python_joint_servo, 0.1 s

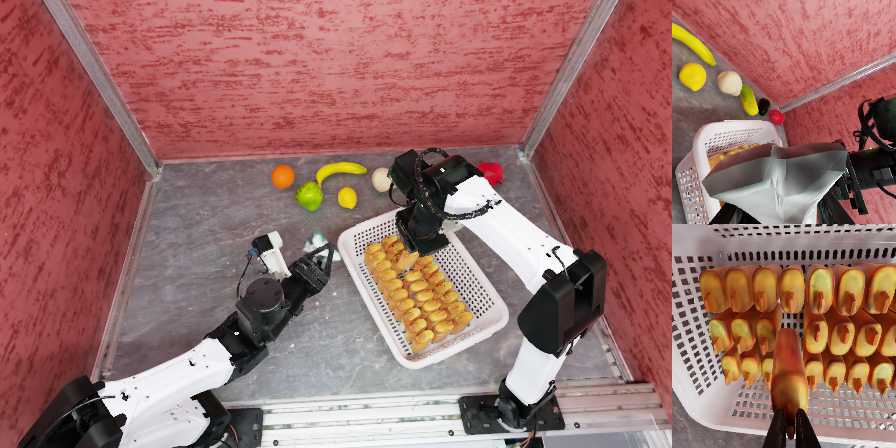R joints 30 103 100 -81 -2 98, 305 -126 174, 7 7 -100, -93 -37 -9, 5. L joints -46 63 24 34 -12 -63, 276 63 223, 82 -56 -8, -21 -44 88, 41. Camera -107 44 890, 56 -1 -83, -5 -100 -2
right.servo_j([0.523, 1.806, 1.746, -1.416, -0.029, 1.709])
right.gripper.move(0.005)
left.servo_j([-0.811, 1.096, 0.416, 0.598, -0.215, -1.100])
left.gripper.move(0.041)

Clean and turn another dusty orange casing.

right.servo_j([0.522, 1.796, 1.755, -1.427, -0.023, 1.712])
right.gripper.move(0.000)
left.gripper.move(0.030)
